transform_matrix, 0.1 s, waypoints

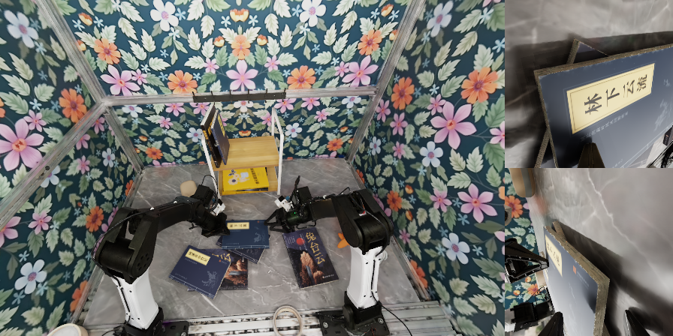R 340 -84 29, 3 87 -49, -2 -49 -87, 46. L 317 91 37, -2 -57 -82, -4 -82 57, 0. Camera -99 0 821, 70 -3 -71, -6 -100 -2
right matrix: 0.999 -0.020 0.026 0.340 -0.032 -0.494 0.869 -0.084 -0.004 -0.869 -0.495 0.029; gripper: 0.046
left matrix: 0.999 -0.044 -0.022 0.317 -0.049 -0.818 -0.572 0.091 0.007 0.573 -0.820 0.037; gripper: 0.000

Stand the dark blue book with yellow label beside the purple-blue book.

right matrix: 0.998 -0.048 0.047 0.341 -0.065 -0.522 0.850 -0.065 -0.016 -0.852 -0.524 0.021
left matrix: 0.999 -0.042 -0.031 0.315 -0.052 -0.824 -0.564 0.093 -0.001 0.565 -0.825 0.035
